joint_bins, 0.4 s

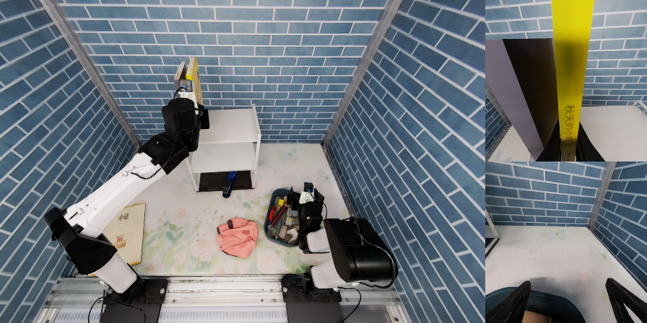R joints 1 89 9 69 12 -5, 349 -336 115, 96 -20 -19, -18 -98 13, 93. L joints -36 100 106 -11 -40 -1, 472 95 461, 100 7 -7, 7 -100 -4, 15. Camera -56 -58 802, 64 -1 -77, -1 -100 1

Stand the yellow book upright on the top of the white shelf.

128 128 128 128 128 128 255 129 128 129 126 129 128 0
